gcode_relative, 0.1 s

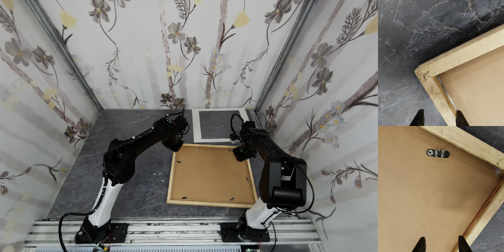R 324 -347 63, 9 -5 -99, 37 -92 8, 29. L 396 18 45, 14 -2 -99, -52 -85 -6, 30. Camera -60 -60 803, 64 -1 -77, -1 -100 1

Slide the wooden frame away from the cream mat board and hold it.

T1 G91 G1 X-13.4 Y-4.9 Z-0.1 A0.0 B-0.1 C-2.0 S29.7
T2 G91 G1 X0.3 Y-0.4 Z-0.4 A-1.3 B0.2 C7.6 S29.6
